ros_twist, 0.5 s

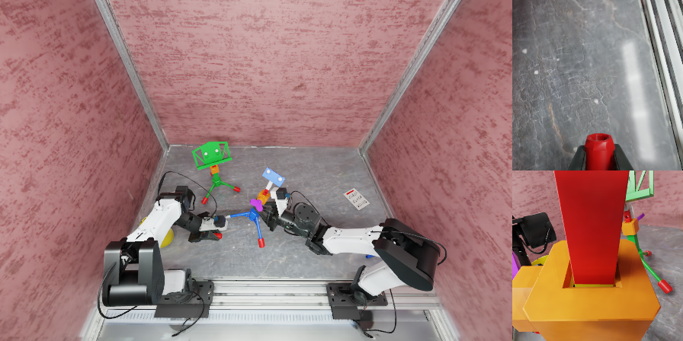R 250 51 201, 49 87 -8, 81 -49 -32, 20. L 174 205 113, -8 -64 -76, -100 9 3, 21. Camera -120 75 863, 63 -2 -78, 0 -100 3

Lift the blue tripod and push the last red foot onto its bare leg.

right_twist: {linear: {x: 0.000, y: 0.000, z: 0.005}, angular: {x: 0.01, y: -0.01, z: 0.00}}
right_gripper: {position: 0.007}
left_twist: {linear: {x: 0.069, y: 0.018, z: 0.000}, angular: {x: -0.08, y: 0.21, z: 0.13}}
left_gripper: {position: 0.000}
